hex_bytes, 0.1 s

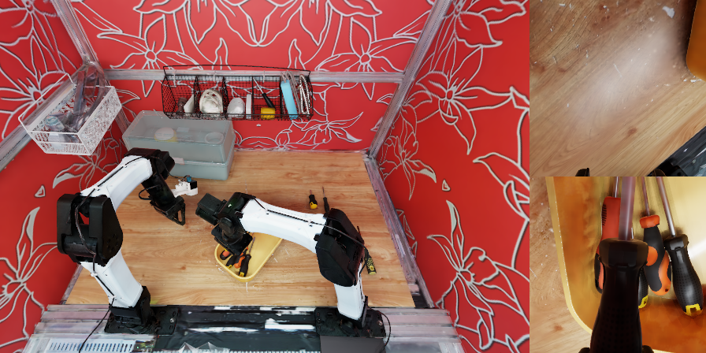R -99 727 349, -16 98 12, 79 20 -58, 26. L -277 715 432, 27 94 -22, 76 -34 -56, 35. Camera 850, 1 75 66, 100 -1 0

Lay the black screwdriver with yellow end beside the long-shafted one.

85E8827B78077FD7D9FFF800800800800800800A05
